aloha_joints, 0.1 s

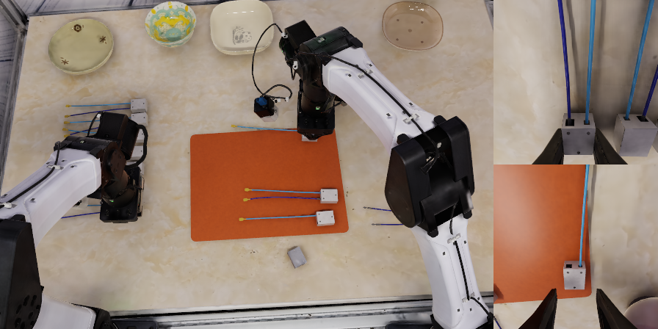R joints 28 138 122 -76 0 -60, 411 -88 47, 0 -2 -100, 100 -5 0, 42. L joints -8 94 50 -49 -1 -102, 247 273 18, -2 2 -100, 100 4 -2, 24. Camera 6 12 853, 37 4 -93, 1 -100 -4
[-0.140, 1.639, 0.869, -0.851, -0.025, -1.772, 0.25, 0.494, 2.412, 2.132, -1.330, 0.008, -1.040, 0.44]

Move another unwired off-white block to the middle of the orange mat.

[-0.131, 1.662, 0.896, -0.839, -0.001, -1.755, 0.00, 0.494, 2.412, 2.132, -1.330, 0.008, -1.040, 0.45]
